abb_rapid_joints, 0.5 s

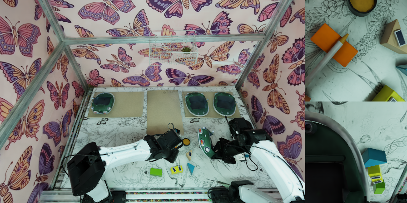R joints 5 60 48 -71 -26 104, 160 -217 134, 7 44 -89, -99 14 0, 20. L joints -61 92 60 -31 -2 -26, 191 -23 94, 26 -39 -89, -58 -80 18, 24. Camera -116 61 883, 63 1 -77, -1 -100 -2
T_ROB_R: MoveAbsJ [4.7,60.3,47.8,-70.8,-25.7,103.8], vmax, fine, tool0;
T_ROB_R: g_MoveTo 19.6;
T_ROB_L: MoveAbsJ [-60.8,92.0,59.7,-30.5,-2.1,-26.3], vmax, fine, tool0;
T_ROB_L: g_MoveTo 24.0;

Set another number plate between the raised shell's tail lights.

T_ROB_R: g_MoveTo 0.0;
T_ROB_L: MoveAbsJ [-66.5,101.8,73.2,-49.7,-6.8,-58.5], vmax, fine, tool0;
